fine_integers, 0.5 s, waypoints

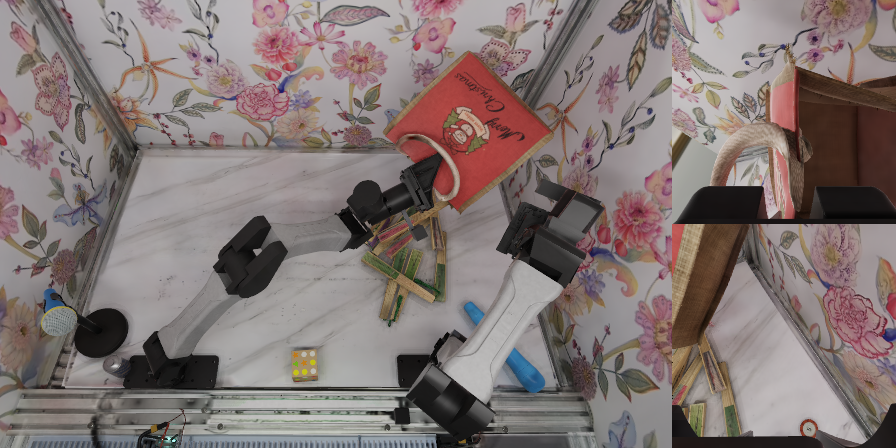R 171 -427 256, 62 -35 -70, -50 -87 0, 53. L 379 -279 303, 31 -88 35, 56 -13 -82, 6. Camera -198 -43 932, 54 -2 -84, -1 -100 2
17147,-42710,25614,26391,-7015,10991,5324,37916,-27866,30306,1315,14796,-19532,562

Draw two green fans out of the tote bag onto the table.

17146,-42705,25607,26398,-7009,10988,5341,37908,-27903,29910,1230,14600,-19616,0
